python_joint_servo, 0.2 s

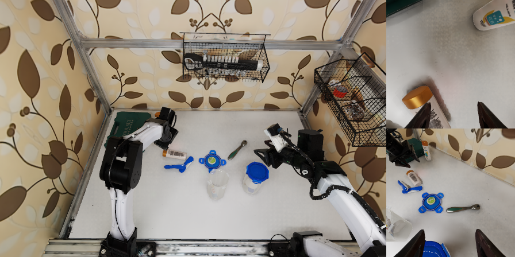R joints 5 63 48 -22 -29 -20, 320 -193 230, 66 55 -51, 64 -77 0, 61. L joints -15 118 87 -36 -6 -74, 468 192 71, 42 -3 -91, 78 -51 37, 60. Camera -134 67 885, 64 1 -77, 1 -100 0
right.servo_j([0.087, 1.101, 0.838, -0.380, -0.503, -0.354])
right.gripper.move(0.061)
left.servo_j([-0.269, 2.056, 1.511, -0.620, -0.104, -1.285])
left.gripper.move(0.060)

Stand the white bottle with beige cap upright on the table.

right.gripper.move(0.060)
left.servo_j([-0.266, 2.171, 1.708, -1.013, 0.011, -1.498])
